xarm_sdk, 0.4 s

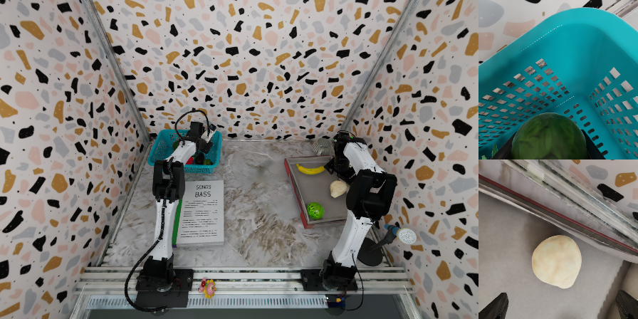R 393 -443 112, 0 -36 -93, -85 -49 19, 97. L 647 213 71, 68 -17 -71, -48 -83 -27, 50. Camera -136 54 862, 65 -2 -76, 0 -100 2
right.set_servo_cartesian([393.1, -443.0, 111.7, 168.3, -17.5, -56.3])
right.set_gripper_position(790)
left.set_servo_cartesian([647.2, 213.1, 71.2, -159.3, -40.6, -44.1])
left.set_gripper_position(407)

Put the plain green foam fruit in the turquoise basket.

right.set_servo_cartesian([391.9, -443.9, 110.9, 167.3, -17.3, -56.0])
right.set_gripper_position(791)
left.set_servo_cartesian([652.3, 213.7, 50.1, -159.7, -40.3, -43.7])
left.set_gripper_position(577)
